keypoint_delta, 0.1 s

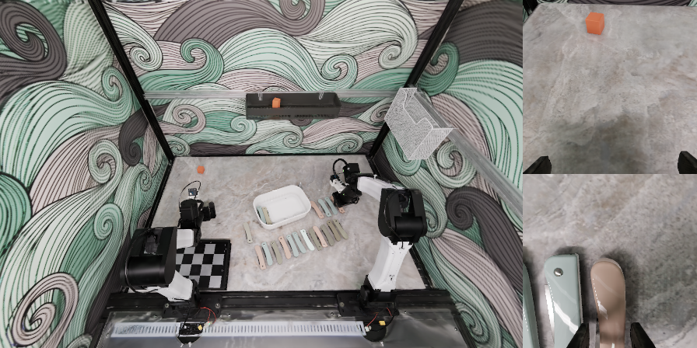R 357 856 538, -5 98 21, 95 -2 32, 31. L -278 813 502, -10 52 85, 99 -2 12, 93. Camera 876, -1 76 64, 100 1 0

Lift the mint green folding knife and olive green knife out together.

R499473501498498502489501500 L500500500500500500500500500
